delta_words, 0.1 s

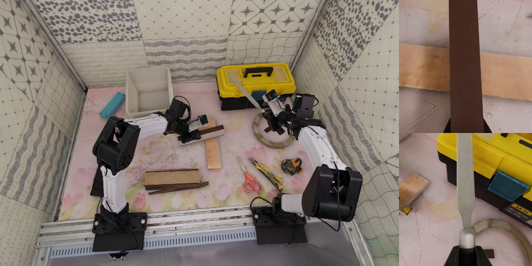R 277 727 537, -38 62 68, 81 -13 57, 18. L -7 867 516, 63 76 14, 22 1 -98, 22. Camera 920, 0 85 52, 100 0 0

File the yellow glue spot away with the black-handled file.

R left 14 down 2 near 25 tipaway 2 ccw 2 tipleft 8 close 18 L right 0 tipaway 0 close 22
